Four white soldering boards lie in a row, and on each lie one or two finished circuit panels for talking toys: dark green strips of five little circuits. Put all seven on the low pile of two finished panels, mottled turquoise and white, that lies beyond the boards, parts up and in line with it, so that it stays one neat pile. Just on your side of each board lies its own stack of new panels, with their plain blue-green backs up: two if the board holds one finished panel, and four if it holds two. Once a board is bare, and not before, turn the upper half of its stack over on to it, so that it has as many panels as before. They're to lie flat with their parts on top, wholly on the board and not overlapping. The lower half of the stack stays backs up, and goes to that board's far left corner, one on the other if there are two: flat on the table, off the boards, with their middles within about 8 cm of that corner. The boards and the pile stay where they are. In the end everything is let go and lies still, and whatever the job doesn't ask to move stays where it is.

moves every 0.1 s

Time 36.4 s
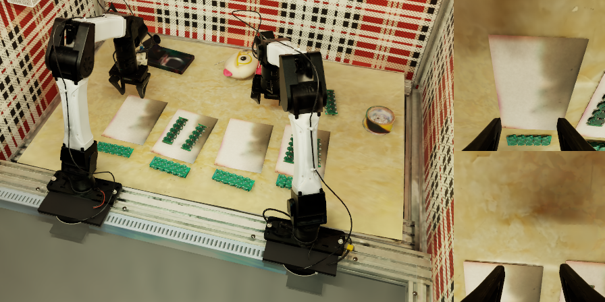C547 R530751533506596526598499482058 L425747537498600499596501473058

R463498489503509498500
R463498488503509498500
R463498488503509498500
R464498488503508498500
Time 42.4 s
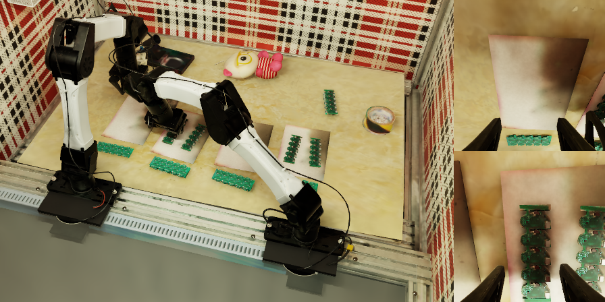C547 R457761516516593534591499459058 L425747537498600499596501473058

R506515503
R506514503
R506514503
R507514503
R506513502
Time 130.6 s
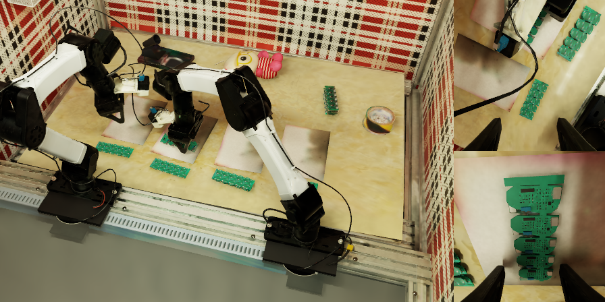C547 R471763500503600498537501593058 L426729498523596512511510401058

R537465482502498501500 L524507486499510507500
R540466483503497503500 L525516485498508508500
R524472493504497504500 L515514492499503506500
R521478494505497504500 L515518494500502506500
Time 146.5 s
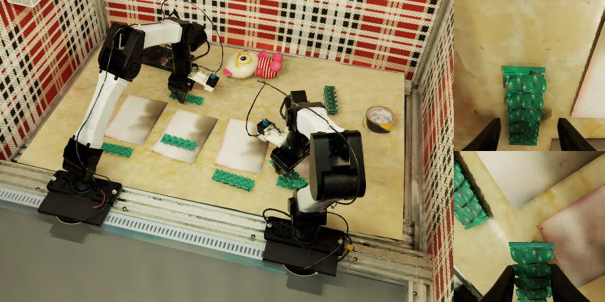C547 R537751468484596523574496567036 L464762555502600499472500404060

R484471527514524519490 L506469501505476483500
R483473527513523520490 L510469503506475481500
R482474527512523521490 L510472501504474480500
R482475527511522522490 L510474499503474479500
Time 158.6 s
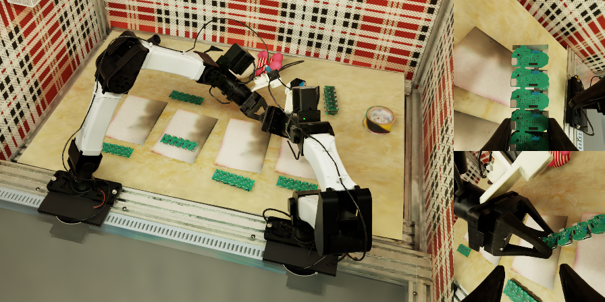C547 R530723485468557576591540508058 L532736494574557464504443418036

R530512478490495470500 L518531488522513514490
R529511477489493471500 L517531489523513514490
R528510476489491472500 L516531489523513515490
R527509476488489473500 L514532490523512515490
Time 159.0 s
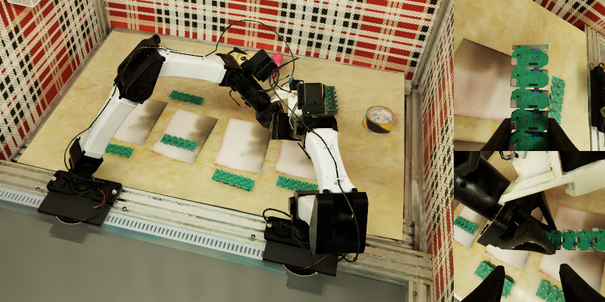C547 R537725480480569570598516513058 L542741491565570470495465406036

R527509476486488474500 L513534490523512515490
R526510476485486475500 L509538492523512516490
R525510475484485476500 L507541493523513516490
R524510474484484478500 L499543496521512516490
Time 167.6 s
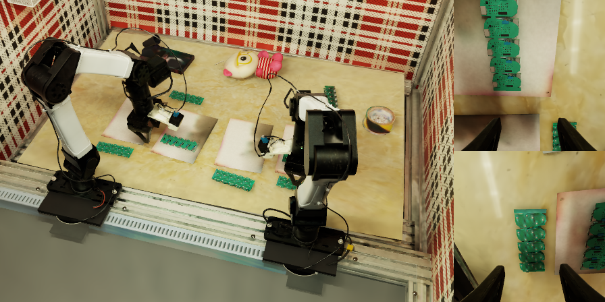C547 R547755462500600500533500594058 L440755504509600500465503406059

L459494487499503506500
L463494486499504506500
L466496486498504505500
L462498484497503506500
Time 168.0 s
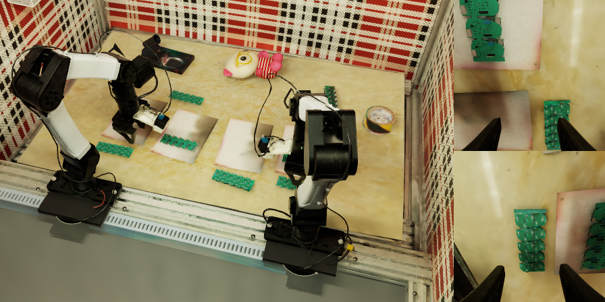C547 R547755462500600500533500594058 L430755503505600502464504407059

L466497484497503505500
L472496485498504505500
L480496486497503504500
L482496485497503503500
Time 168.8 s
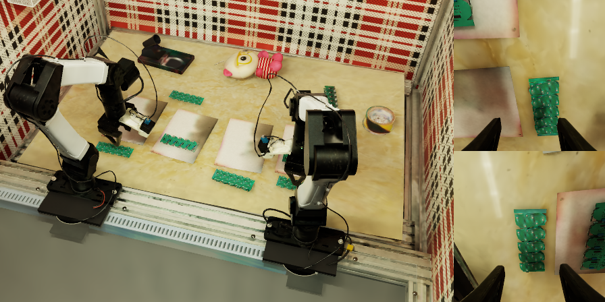C547 R547755462500600500533500594058 L421756501501600503461504408059

L484498484497501503500
L486497484496501503500
L489496485496501502500
L492496487496501502500
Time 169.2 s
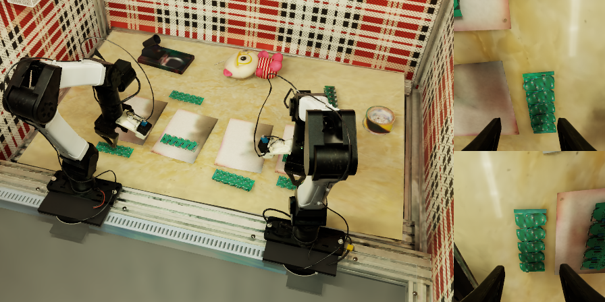C547 R547755462500600500533500594058 L419756501500600504461503408059

L493496487496500501500
L493496487496500501500
L493496487496500501500
L494497488497500501500
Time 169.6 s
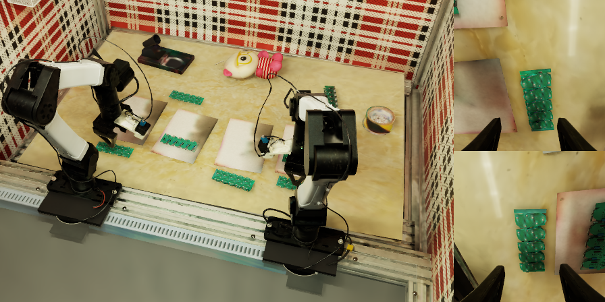C547 R547755462500600500533500594058 L418756500500600503460503408059

L496498490497500501500
L498500493
L499500496
hold
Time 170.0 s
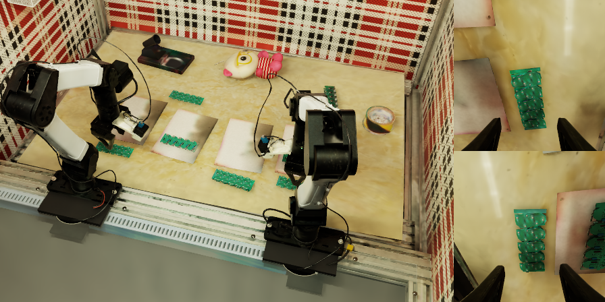C547 R547755462500600500533500594058 L417755497499600501460500408059

hold
hold
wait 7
R501512500 L502504501500496500500
R501521500500501500500 L503507501500493500500
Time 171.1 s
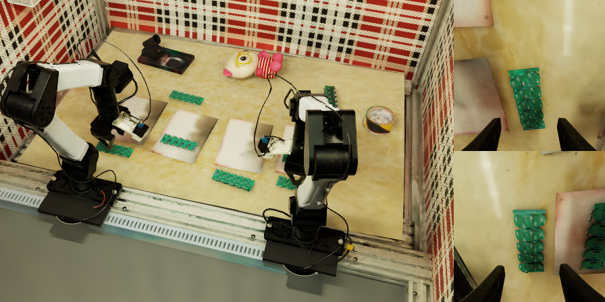C547 R547756462500600500533500594058 L416756497499600500462500408059

R501522499 L503507501500492500500
R500522500 L503511502500490500500
R500519504 L503513503501489500500
R500518503 L503514503501490500500
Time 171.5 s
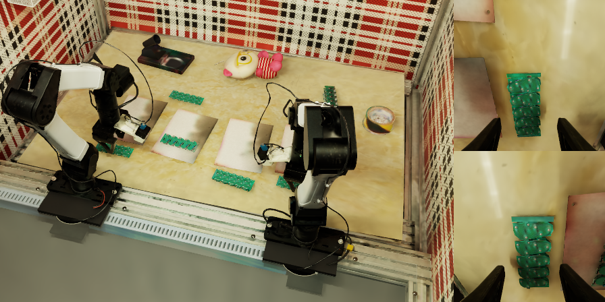C547 R547762462500600499533501594058 L416759496498600499470499405059

R500515502 L503513504501493499500
R500511503 L503511506502495499500
R500510502 L503511505501497499500
R500509500 L503510505
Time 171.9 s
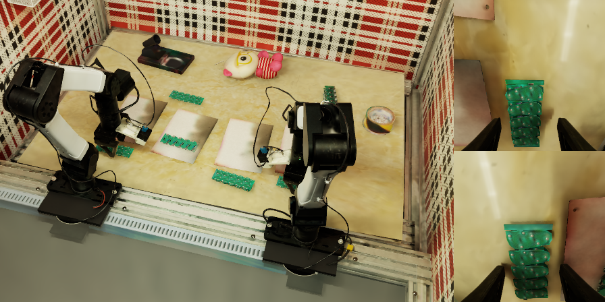C547 R547765462500600500533500594058 L417762496498600499474499403059

R500507499 L503510504
R500505498 L503510504
R500504498 L502508504
R500504498 L502505504
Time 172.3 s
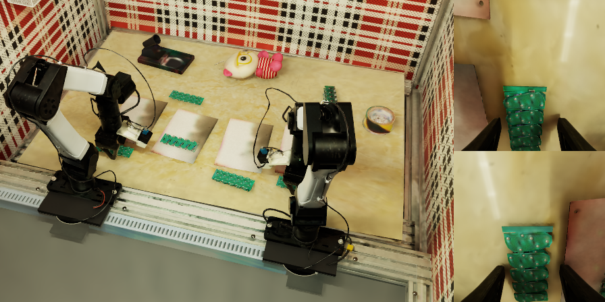C547 R547766463500600501533500594058 L417765496499600499474499403059

R500504498 L502503504
R500503498 L503502503501500500495
R500503498 L502502502501499500495
R500503498 L501502501500499500494
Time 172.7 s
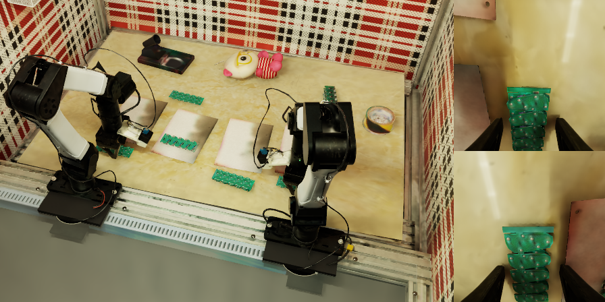C547 R547766462500600500533500594058 L417765497499600500475500403054

R500503498
R500503497 L500501501500500500495
R500503497
R500503497
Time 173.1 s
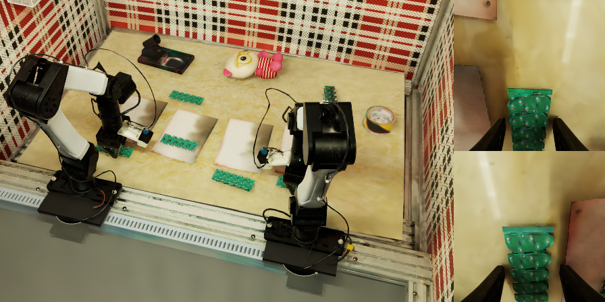C547 R547766462500600500533500594058 L417765497499600500475500403049

R500503497
R500503497
R500503497
R500503497
R500503497
R500503497
R500503497
R500503497
R500503497
R500503497
R500503497
R500503497
R500503497
R500503497
R500501498499501500490 L500500500500500500494
R500500499499501500490 L500500500500501500494
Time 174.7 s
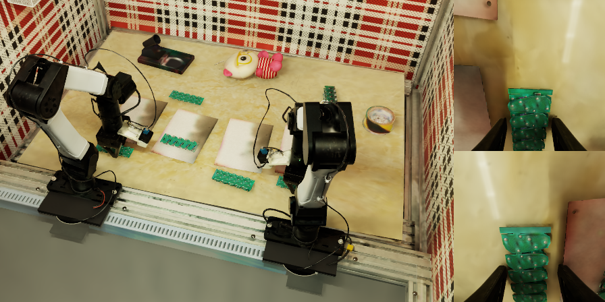C547 R547766463500600501533499594051 L417765497499600500475500403045

R499500499499500500488 L500500500500500500492
R499500498498500500493 L500500500500500500495
R499500498498500500492 L500500500500500500493
R500500498498501500495 L500500500500500500495
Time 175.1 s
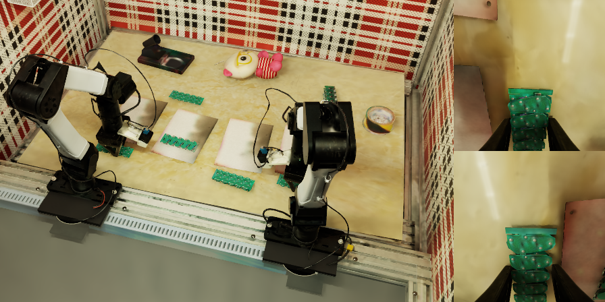C547 R547766463500600501533499594039 L417765497499600501475500403037

R500500497498501500493 L500500500500500500492
R500500497498500500495 L500500500500500500493
R500500497498500500491 L500500500500500500493
R500500497498501500491
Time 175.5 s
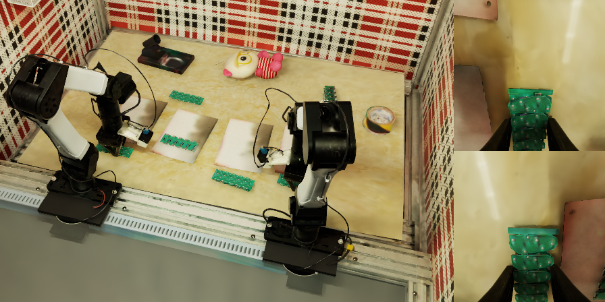C547 R547766463500600501533499594037 L417765497499600501475500403036

R500500497498500500491
R500500497
R500488501
R500477505
R500472520
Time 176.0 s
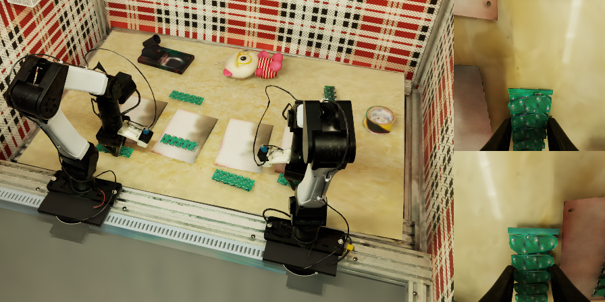C547 R547763464500600500533500594036 L417765497499600501475500403036

R500471534500498500490
R500476538
R500482538
R501484538
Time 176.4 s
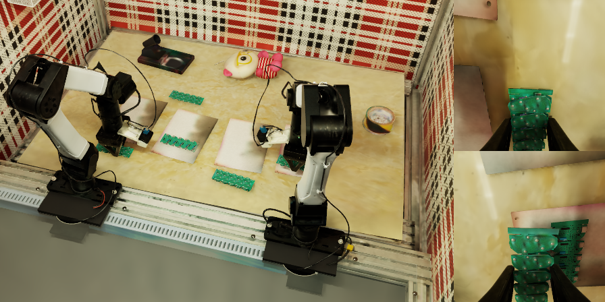C547 R547758477500600500533500594036 L417765497499600501475500403036

R501486539500497500490
R501487541501497500490
R500487542501496500490
R501488542500497500490
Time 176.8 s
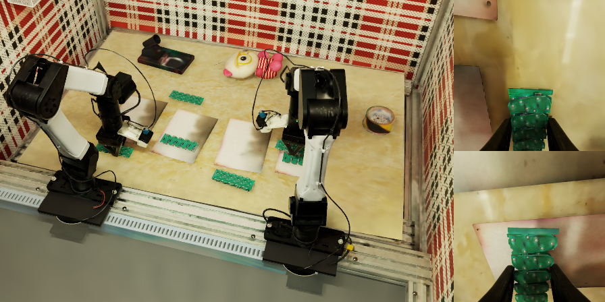C547 R548757491500600500532500595036 L417765497499600501475500403036

R501489543500497500490
R501490542500497500490
R501491540499497500490
R501492540499497500490
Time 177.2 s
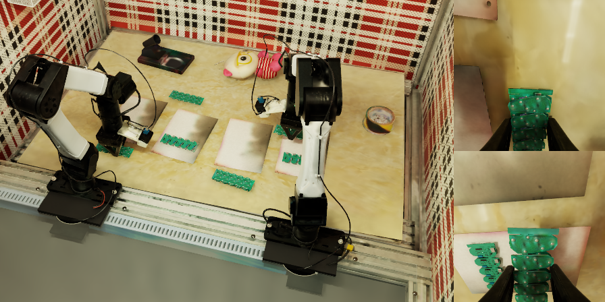C547 R548756506500600500530500595036 L417765497499600501475500403036

R501492540499497500490
R501493538499497500490
R501494538499497500490
R501495538498497500490
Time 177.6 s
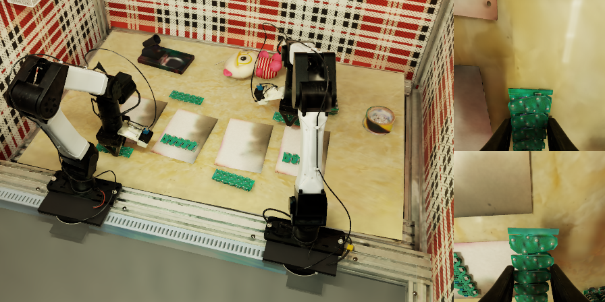C547 R548756521500600501529499596036 L417765497499600501475500403036

R502496537498497500490
R501496521498497500490
R501500514497498500490
R501502510497498500490
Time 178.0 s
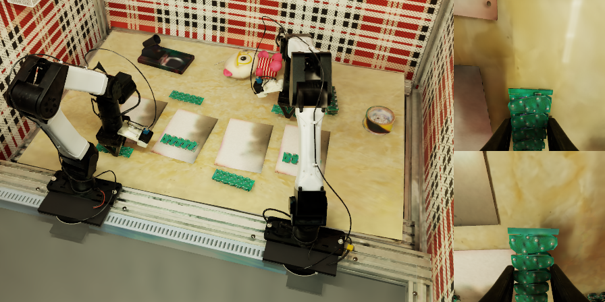C547 R548758530500600501528500596036 L417765497499600501475500403036

R502504516
R502503511
R502503504
R501503501
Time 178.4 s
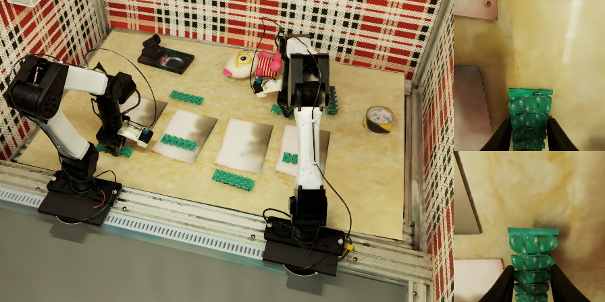C547 R548761534500600499527501596036 L417765497499600501475500403036

R501503500
R501503500
R501506500
R501507501
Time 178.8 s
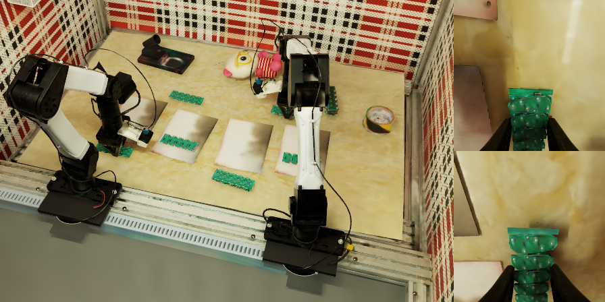C547 R548762533500600499527501596036 L417765497499600501475500403036

R501507501
R501508501
R501508500
R501505501
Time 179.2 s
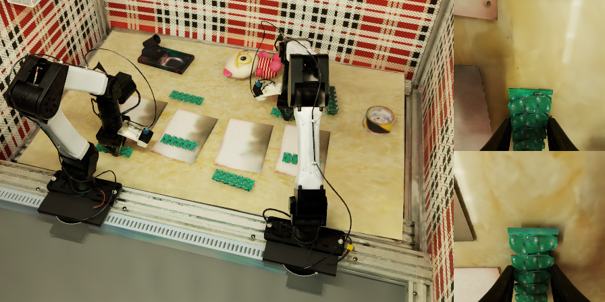C547 R548765533500600499527501596036 L417765497499600501475500403036

R502503501
R502501501
R501500501
hold
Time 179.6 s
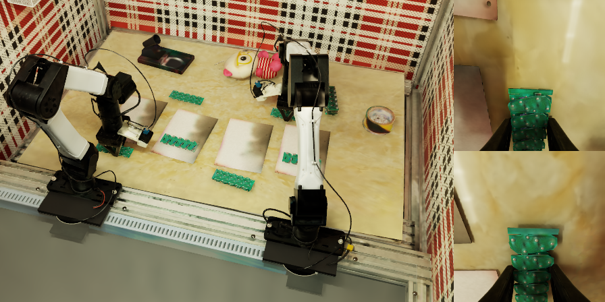C547 R548765534500600500527500596036 L417765497499600501475500403036

hold
R501500500500499500522 L501491500501499499490
R501499500500499500522 L502482500501497498490
R501499500500499500515 L505475501504490495504
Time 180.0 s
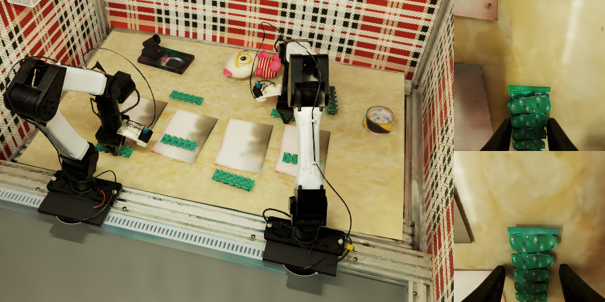C547 R548765534500600499526501597057 L417763497500600502476502403036

L508472503505484492500
R501498500 L512473503506479489490
R501498500 L514475503505477487490
R500488500 L518477504504476486490
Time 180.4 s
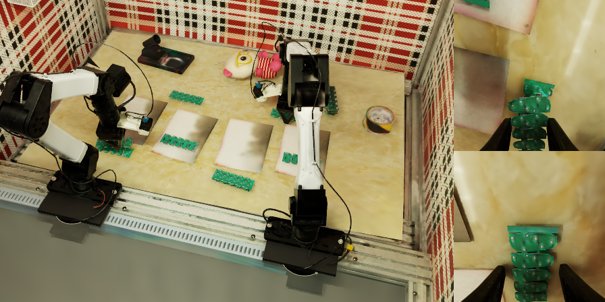C547 R548765533500600499526501597057 L420757497509599510494510401036

R500479500 L521477506504475485490
R500475501503506502500 L523477508504475483490
R500475500506511504500 L525477510504475482490
R499475497508518507500 L526477512504475481490
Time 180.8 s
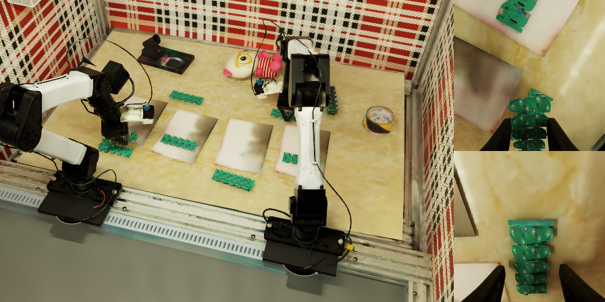C547 R548763533498600499530502595057 L425752497520597516518512402036

R497468498512522509500 L528478512503475480490
R494462504516525511500 L530478515503476478490
R491461507518526512500 L530478516502476477490
R488464507518526513500 L531479516501477477490
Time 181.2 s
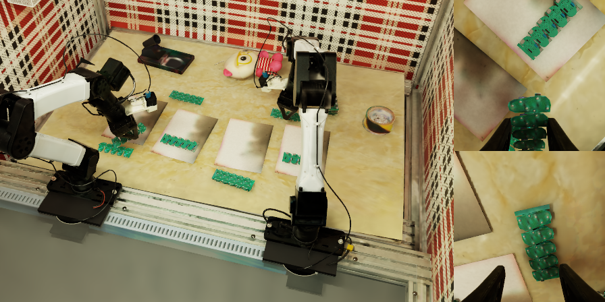C547 R548757530491599508550497586057 L432748499532592522540508409036

R487467505517526514500 L531480514500477476490
R486469505516526516500 L531481514499478476490
R486469506516526517500 L531481514499479475504
R486468506516525518500 L532480516498480474500
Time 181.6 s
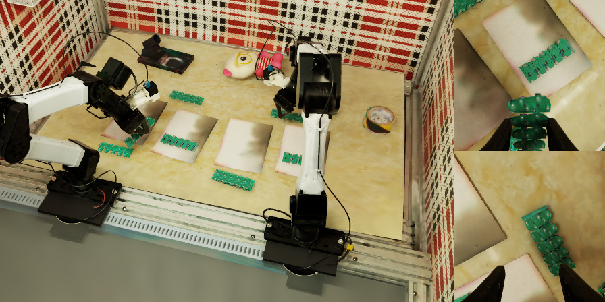C547 R545753526483597520570498571057 L439745500545585527558495419036

R485468506516525519500 L533479516497481473490
R484467505515524520500 L534477517497482473490
R483467506515523521500 L534476517496483472504
R483467506514523522500 L535475517496484472500
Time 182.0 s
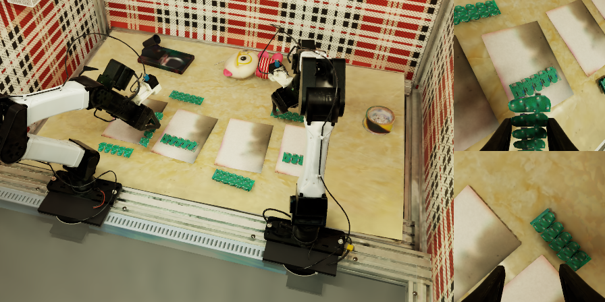C547 R541749524473591532584506554057 L447743501557576530568476431036

R483468505514522523500 L535474517495485471490
R482467504513521524500 L536474517494486471490
R482467504513520525500 L535473518493487471504
R482465505512519525500 L536472517492488471500
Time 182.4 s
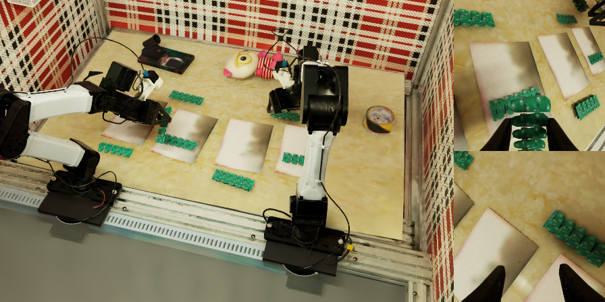C547 R536745520464583542591521536057 L456741503569566531569454444036

R482465505511518526500 L536470517492490470490
R481465504511517527500 L537470516491491470490
R481466502510516528500 L536469517491492470504
R481465501509515529500 L537467516490494470500
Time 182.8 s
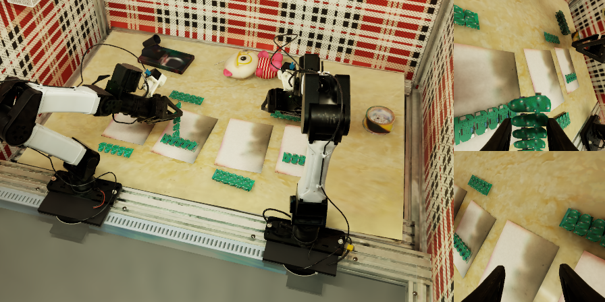C547 R531742517454573551589542520057 L465739506579554529561432460036

R481463502509514529500 L537466516490495469490
R481463502508512529500 L537465515490497469490
R480463501508511530500 L536464514489498470504
R479463500507509530500 L536462513489499470500
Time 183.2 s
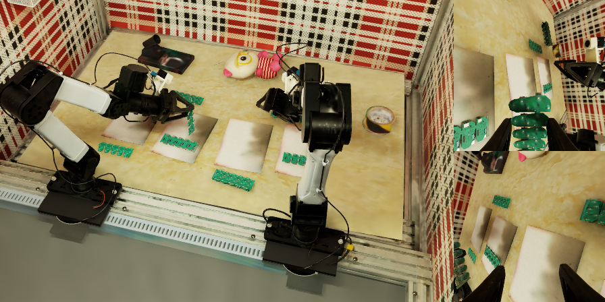C547 R527739514445560558576564507057 L474737508588541524547415476036

R478462499506507530500 L536461513489500470490
R477460498506505530500 L537460513489502470490
R477460498506504530500 L537457514489503471504
R476460495504502531500 L538453514489504471500
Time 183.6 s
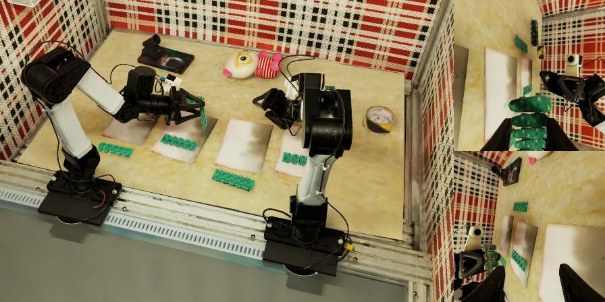C547 R522736512436546561556583497057 L483736510594528518530405496036

R474460494504500531500 L538451513489505471490
R473459494503498530500 L535456511489506473490
R473459493503497529500 L531462509490507475490
R479463496505497522500 L522465506495505480504
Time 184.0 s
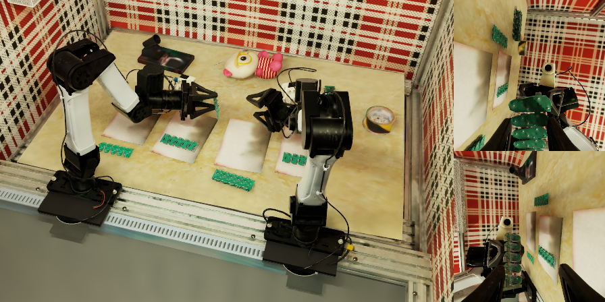C547 R516731509426531560532594491057 L493731513599513510512401512036

R481468496504496519500 L513468503500503485500
R482472496503496517500 L507469502504502489490
R482476495502495516500 L506474503505501491490
R485478495503496513500 L505477504506500492504
